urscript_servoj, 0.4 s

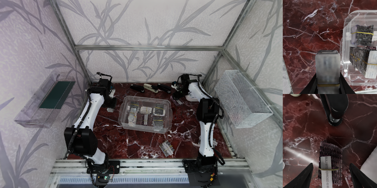R joints 3 134 118 -58 -7 -26, 519 -248 61, 26 15 -95, 51 -86 1, 74. L joints -4 90 86 -68 1 3, 343 274 187, 30 -4 -95, -14 -99 0, 36. Camera -120 76 883, 63 -1 -77, -1 -100 1
servoj([0.0539, 2.3460, 2.0527, -1.0081, -0.1294, -0.4563]) # right
rq_move(52) # right
servoj([-0.0719, 1.5754, 1.4932, -1.1849, 0.0100, 0.0510]) # left
rq_move(156) # left

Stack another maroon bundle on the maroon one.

servoj([0.0547, 2.3626, 1.9741, -0.9208, -0.1269, -0.4425]) # right
rq_move(53) # right
rq_move(192) # left
